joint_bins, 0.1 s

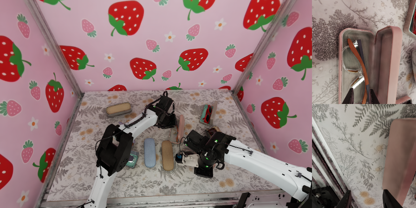R joints 47 82 62 -72 0 -29, 159 -142 112, -1 -1 -100, 96 -27 -1, 41. L joints -36 130 107 -37 18 -34, 419 -56 75, 21 -52 -83, -17 -85 49, 21. Camera -43 74 805, 65 -4 -76, -4 -100 2

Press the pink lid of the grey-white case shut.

128 128 128 128 128 128 107 125 134 134 128 124 127 164
